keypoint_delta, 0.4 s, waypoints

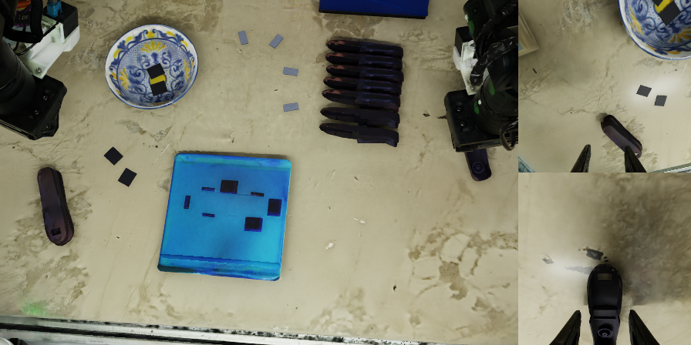R 238 834 314, 0 100 3, 99 0 15, 44. L -291 753 310, 0 100 0, 90 0 -43, 28. Camera 860, -4 95 31, 100 4 0

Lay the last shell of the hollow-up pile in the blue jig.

R499510502497500492506500493 L500500500496500502504500498
